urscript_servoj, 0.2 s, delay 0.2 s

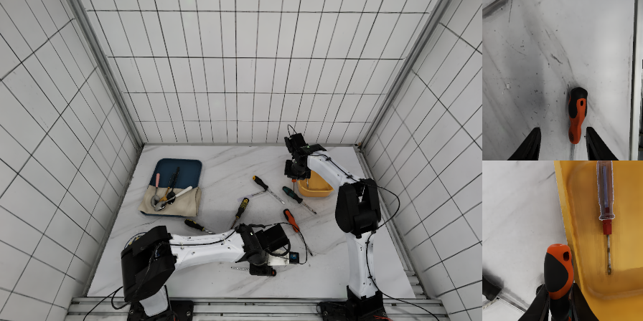R joints 16 129 110 -53 7 27, 499 -175 77, 35 -3 -94, -18 -98 -3, 21. L joints -67 97 64 -40 1 27, 138 -31 65, 8 -28 -96, -99 6 -10, 47. Camera -115 53 891, 65 0 -76, 0 -100 0
servoj([0.2868, 2.2482, 1.9219, -0.9171, 0.1306, 0.4661]) # right
rq_move(196) # right
servoj([-1.1647, 1.6994, 1.1117, -0.6940, 0.0205, 0.4674]) # left
rq_move(126) # left

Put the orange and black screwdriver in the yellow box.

servoj([0.2011, 2.1741, 1.9062, -0.7971, 0.0538, 0.1765]) # right
rq_move(255) # right
servoj([-1.1832, 1.7570, 1.1753, -0.7356, 0.0459, 0.4923]) # left
rq_move(127) # left
